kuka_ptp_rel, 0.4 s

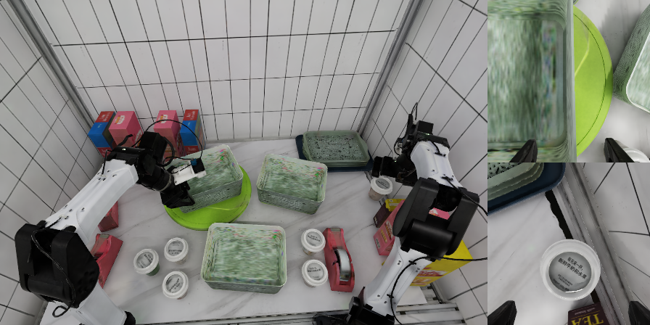R joints -29 113 100 -57 -2 -5, 399 -520 128, 29 -13 -95, -40 -92 0, 92. L joints -15 98 88 -63 24 53, 348 142 177, 14 -47 -87, -95 -32 2, 56. Camera -94 -15 818, 66 -2 -75, -6 -100 -2

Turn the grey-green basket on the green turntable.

L: PTP_REL {A1 -0.03, A2 -0.06, A3 -0.86, A4 0.83, A5 -0.01, A6 -0.04}
L: GRIP(55.2)
